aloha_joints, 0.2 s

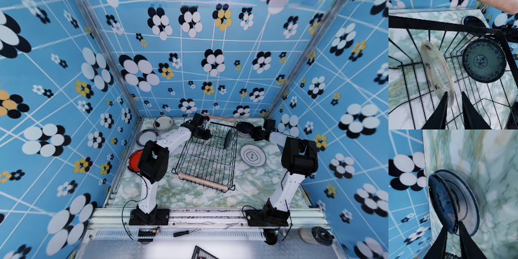R joints -12 121 79 -6 -17 71, 534 -365 56, 68 16 -72, -69 -17 -70, 19. L joints -31 120 98 -28 20 -13, 441 -25 137, 33 -60 -73, -50 -77 40, 25. Camera -47 67 798, 64 1 -77, 1 -100 0
[-0.541, 2.093, 1.705, -0.494, 0.348, -0.228, 0.27, -0.205, 2.106, 1.379, -0.108, -0.302, 1.242, 0.20]

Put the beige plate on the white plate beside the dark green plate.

[-0.542, 2.118, 1.734, -0.472, 0.339, -0.232, 0.17, -0.197, 2.137, 1.374, -0.125, -0.291, 1.254, 0.21]
